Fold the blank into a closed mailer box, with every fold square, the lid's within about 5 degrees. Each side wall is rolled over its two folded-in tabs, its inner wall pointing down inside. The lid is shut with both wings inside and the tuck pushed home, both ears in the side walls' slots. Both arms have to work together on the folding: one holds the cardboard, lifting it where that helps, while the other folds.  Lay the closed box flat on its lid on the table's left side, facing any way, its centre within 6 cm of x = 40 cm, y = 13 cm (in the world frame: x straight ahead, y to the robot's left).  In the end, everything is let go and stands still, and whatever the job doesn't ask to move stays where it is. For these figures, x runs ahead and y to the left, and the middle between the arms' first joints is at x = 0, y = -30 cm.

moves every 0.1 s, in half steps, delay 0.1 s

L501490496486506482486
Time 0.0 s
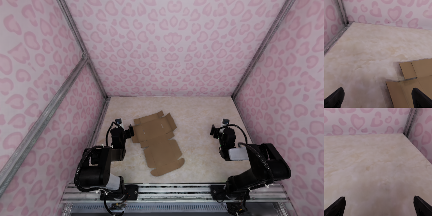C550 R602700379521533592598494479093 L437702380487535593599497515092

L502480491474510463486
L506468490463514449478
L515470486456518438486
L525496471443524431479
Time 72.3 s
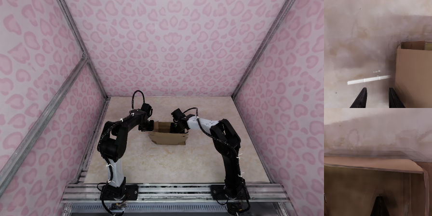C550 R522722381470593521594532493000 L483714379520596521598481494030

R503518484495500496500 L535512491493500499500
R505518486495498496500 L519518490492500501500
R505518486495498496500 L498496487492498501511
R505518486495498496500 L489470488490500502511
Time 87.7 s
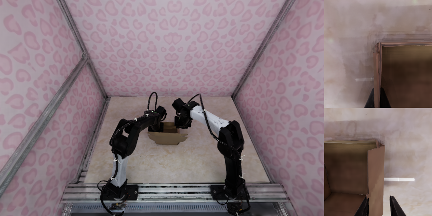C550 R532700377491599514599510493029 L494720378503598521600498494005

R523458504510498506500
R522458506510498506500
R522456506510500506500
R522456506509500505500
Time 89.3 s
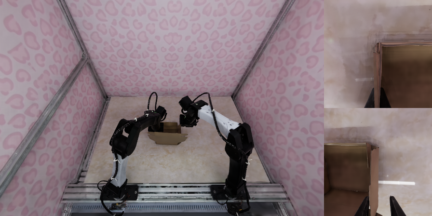C550 R539694378488597519599513495029 L494720378503598521600498494005

R499506502
R499506502
R499506502
R499506502
R499506502
R499506502
R499506502
R517528499499502507500
R534552498500502516500
R532544496499502513500
R513534506507500514500
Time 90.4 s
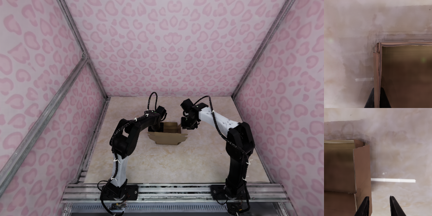C550 R546705375488599512599513491029 L494720378503598521600498494005

R486524519517496515500
R479548511515494510500
R486562509512496508500
R468536515510498506500
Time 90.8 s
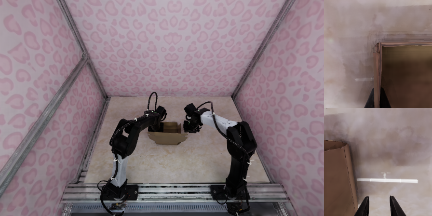C550 R546713376485598515598517491029 L494720378503598521600498494005

R450516515509498505500
R436500513507498504500
R430488513506500505500
R450484515506502505500
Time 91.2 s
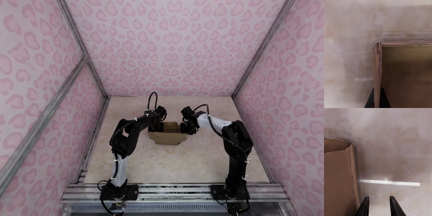C550 R539715376483597517598518495029 L494720378503598521600498494005

R474488512505504504500
R495456506502504501509
R503418505502504501509
R489424506503504500511
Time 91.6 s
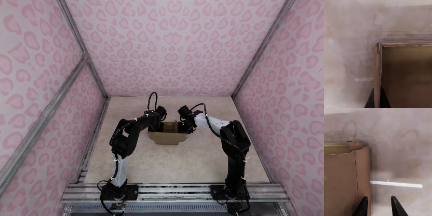C550 R536712377482597517598519494037 L494720378503598521600498494005

R476444503504504501507
R471468496
R473486495501502498507
R477496499503502500507
